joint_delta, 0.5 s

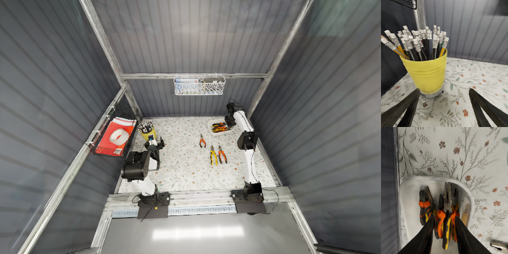R joints 2 149 151 -77 8 80, 549 -301 95, 24 -11 -96, -95 -23 -21, 35. L joints 1 99 19 70 -11 -3, 401 344 117, 96 21 -16, 22 -97 4, 89. Camera -119 76 884, 64 -2 -77, -4 -100 0

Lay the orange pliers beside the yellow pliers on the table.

R492572549493490484501
